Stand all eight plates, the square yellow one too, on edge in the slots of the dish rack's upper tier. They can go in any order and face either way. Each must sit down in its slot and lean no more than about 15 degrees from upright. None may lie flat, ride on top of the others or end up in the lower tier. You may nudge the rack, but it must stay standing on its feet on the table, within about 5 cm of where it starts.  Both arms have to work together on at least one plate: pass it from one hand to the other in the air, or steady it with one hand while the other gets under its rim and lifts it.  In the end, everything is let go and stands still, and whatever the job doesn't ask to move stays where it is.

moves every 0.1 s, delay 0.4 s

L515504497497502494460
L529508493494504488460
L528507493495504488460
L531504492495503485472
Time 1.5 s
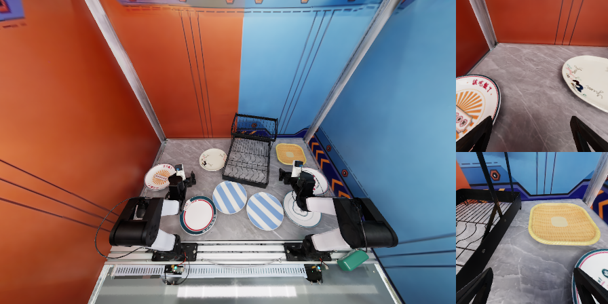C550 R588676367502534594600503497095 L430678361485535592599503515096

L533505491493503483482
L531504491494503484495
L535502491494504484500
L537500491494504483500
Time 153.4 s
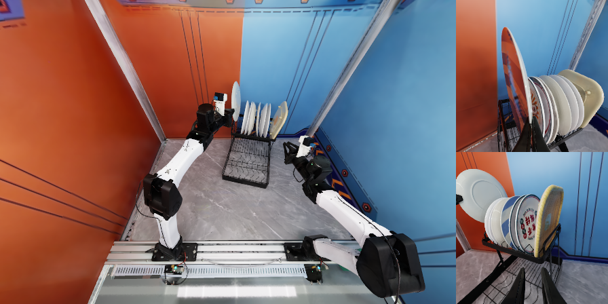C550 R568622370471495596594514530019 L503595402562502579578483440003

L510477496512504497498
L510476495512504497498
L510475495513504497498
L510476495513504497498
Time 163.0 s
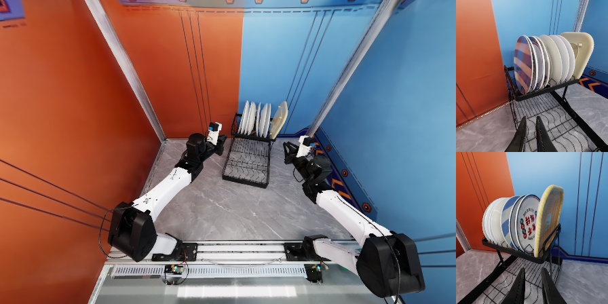C550 R568622371471495596594514530019 L493616376559512580581498441013

hold
hold
hold
hold
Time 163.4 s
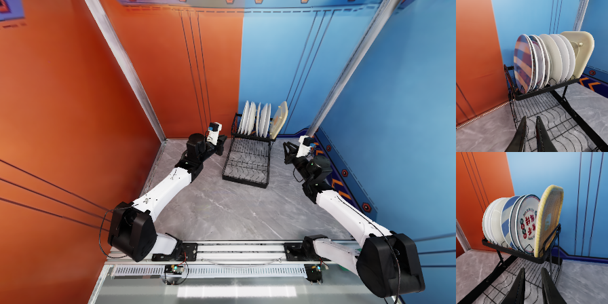C550 R568622371471495596594514530019 L493616376559512580581498441013

hold
hold
hold
hold
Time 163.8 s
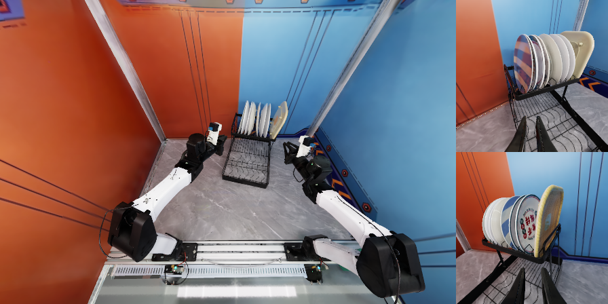C550 R568622371471495596594514530019 L493616376559512580581498441013

hold
hold
hold
hold
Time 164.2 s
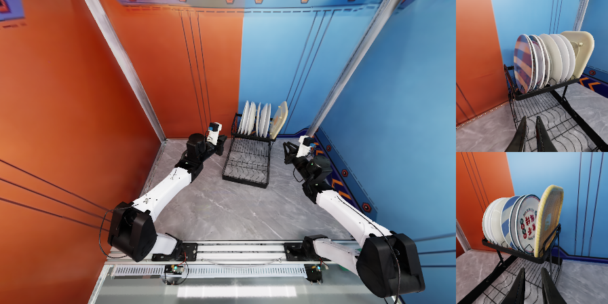C550 R568622371471495596594514530019 L493616376559512580581498441013

done
